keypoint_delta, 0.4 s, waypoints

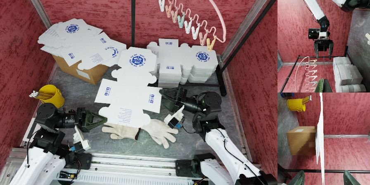R 101 574 321, -93 -1 36, 1 -100 -1, 53. L -124 577 215, 100 0 2, 0 100 1, 2. Camera 853, 1 86 50, 100 -1 0

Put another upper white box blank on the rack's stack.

R499503499500506501500497502 L500500500500495499500504500
